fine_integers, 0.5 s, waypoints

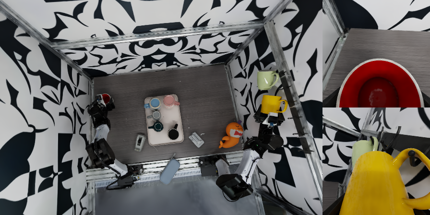R 303 -549 356, 93 -34 13, -36 -82 44, 81. L 537 439 61, 87 4 -50, 5 -100 0, 93. Camera 232 55 1088, 19 -3 -98, -12 -99 1
30282,-54854,35594,17563,984,18387,8143,53706,43889,6110,-26964,-699,-15650,9347

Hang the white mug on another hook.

30291,-54821,35345,17671,999,18333,9380,53613,43874,5996,-26967,-699,-15646,6632
